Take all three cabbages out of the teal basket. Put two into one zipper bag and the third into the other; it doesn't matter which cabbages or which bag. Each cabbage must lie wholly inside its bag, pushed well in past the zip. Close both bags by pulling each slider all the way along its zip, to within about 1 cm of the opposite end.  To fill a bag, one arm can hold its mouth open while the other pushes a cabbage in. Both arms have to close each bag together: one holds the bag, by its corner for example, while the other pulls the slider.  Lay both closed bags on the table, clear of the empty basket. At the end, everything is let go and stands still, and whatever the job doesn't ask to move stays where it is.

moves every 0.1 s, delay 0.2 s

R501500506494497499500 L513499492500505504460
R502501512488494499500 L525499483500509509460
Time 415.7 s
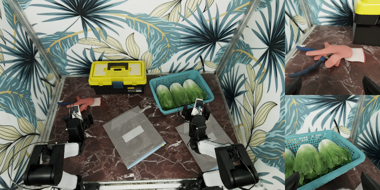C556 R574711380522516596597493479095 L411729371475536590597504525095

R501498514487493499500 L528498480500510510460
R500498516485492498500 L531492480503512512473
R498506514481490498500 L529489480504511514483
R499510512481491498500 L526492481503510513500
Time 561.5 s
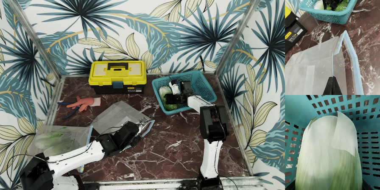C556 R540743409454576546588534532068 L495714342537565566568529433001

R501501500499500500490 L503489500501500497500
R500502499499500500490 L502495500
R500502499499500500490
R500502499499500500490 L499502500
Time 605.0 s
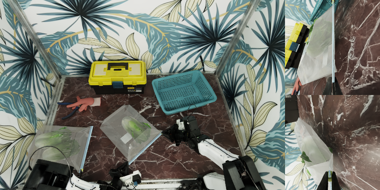C556 R528733346427560533543578454008 L482736305534530589543579456002

R512501517505507494493
R512500517505507494493
R511507515505507494493 L499506499
R510513514505507494493 L499511499
R509518513505507495493 L499516500
R508522511504507495493 L499517499
R508525509503508494493 L499513499498500499527
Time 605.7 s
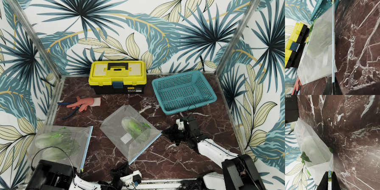C556 R527735346426559534543579456008 L482738306533529590543580458002

R507525507502508494493 L500509498497501498527
R508521507501508494522 L500504499498501499518
R507516504500506494522
R505509502501504495516 L497498502504500504500
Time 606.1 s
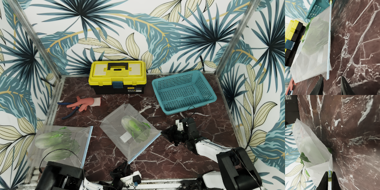C556 R528740348429559537541579454012 L483742305535533588546576453027

R497494506507500499500 L496497503505500505500
R495491506508498500500 L496497503505500505500
R494490506508497500500 L496497503505499504500
R494490506508497501500 L503489496504499503500
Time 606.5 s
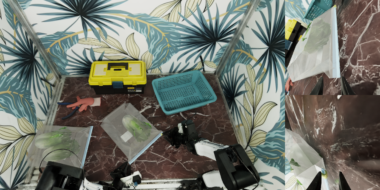C556 R531745347434565538543574448028 L483742304536533587545576453027

R494490505507497501500 L509482489504499502500
R500485498506497501500 L513472486
R507481491504498501500 L511464488
R512477485 L502460494501497500500
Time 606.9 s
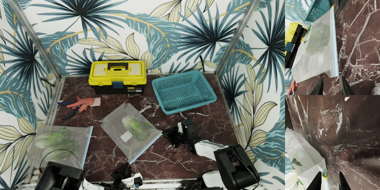C556 R530744348434563540543576451028 L485740302536532588542579454027

R514479481 L498457496502497501500
R513482480495498499500 L495469499502498502500
R510485480493498499500 L493482501502498503500
R507485484493498500500 L492493503502499503500
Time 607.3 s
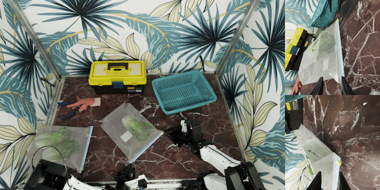C556 R534733346433559545542580458028 L489727299536531588545576454027

R504489490494498500500 L496494502
R503490492494498501500 L499493501
R503490493495499501500 L500493500
R503487494497499501500 L500493500
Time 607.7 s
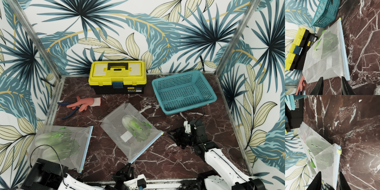C556 R536730343434561543544579457028 L487727299534532588542579455027

R502485495 L501495500
R502486496 L502495499
R502487497498499502500 L502497499
R502487497498499502500 L502498499
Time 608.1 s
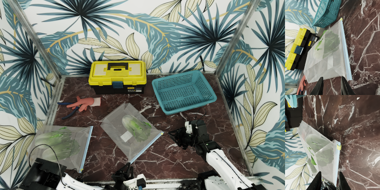C556 R537727341434562542544578456028 L487726300534531589543579456027

R501488498
R500490498
R500492499
R500493500
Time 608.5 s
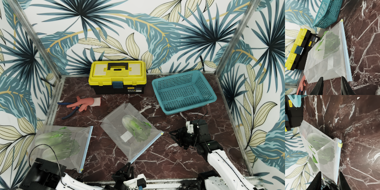C556 R537725340434562542544577455028 L487725299534531589544578456027

R500493501
R500492501
R499494501
R499497500
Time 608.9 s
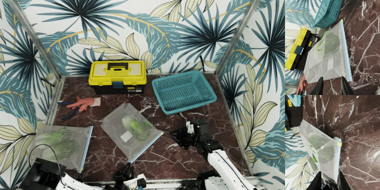C556 R538724340433562541544577455028 L487725299534531589544578456027

hold
hold
hold
hold
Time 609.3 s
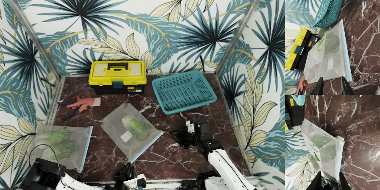C556 R537723340432561540543578455028 L487725299534531589544578456027

hold
hold
hold
hold
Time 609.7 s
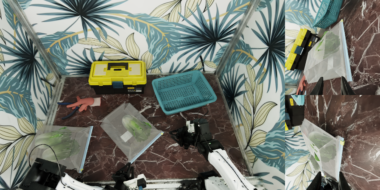C556 R537724340432562540543578454028 L487725299534531589544578456027

hold
hold
hold
hold
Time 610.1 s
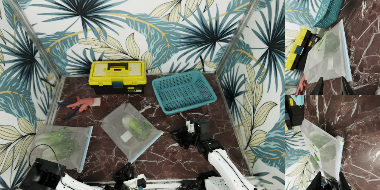C556 R537724340432562540544578454028 L487725299534531589544578456027

hold
hold
hold
hold
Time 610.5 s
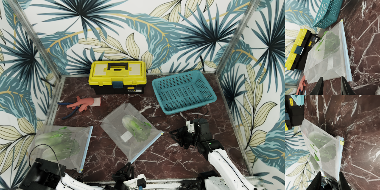C556 R537724340432562540544578454028 L487725299534531589544578456027

done
